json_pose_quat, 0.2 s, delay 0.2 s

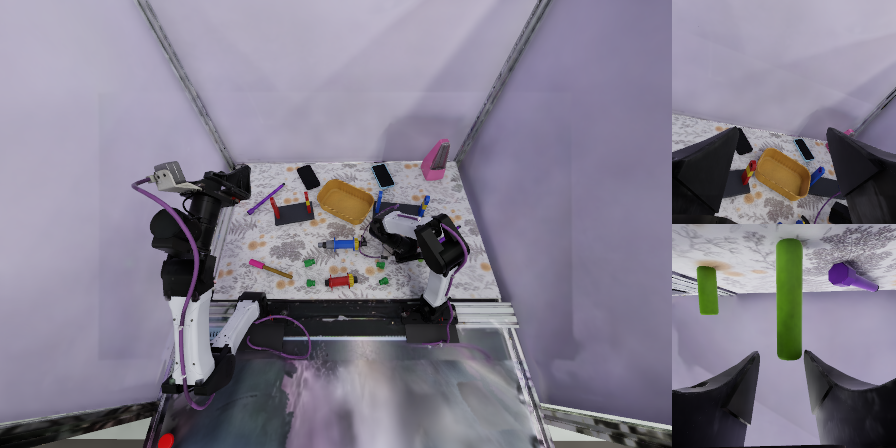R 208 -310 96, -8 -73 -67, 100 -10 -1, 44. L 229 271 519, 97 -10 22, -19 -88 43, 87. Camera -174 11 958, 51 2 -86, 1 -100 -2
{"right": {"position": [0.208, -0.310, 0.096], "rotation": [0.267, 0.676, 0.616, -0.303], "gripper": 0.044}, "left": {"position": [0.229, 0.271, 0.519], "rotation": [0.216, 0.617, 0.109, 0.749], "gripper": 0.087}}

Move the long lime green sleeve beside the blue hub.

{"right": {"position": [0.213, -0.313, 0.084], "rotation": [0.264, 0.678, 0.617, -0.300], "gripper": 0.043}, "left": {"position": [0.228, 0.271, 0.519]}}
